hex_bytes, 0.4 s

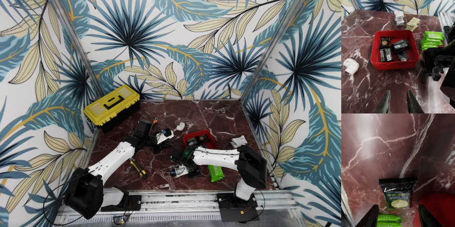R 142 852 258, 20 98 6, -27 0 96, 55. L 8 721 360, 83 54 15, 19 -1 -98, 22. Camera 895, 2 78 62, 100 -2 0

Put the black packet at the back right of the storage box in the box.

7FE7FA803800800800596800800800800800800BD9
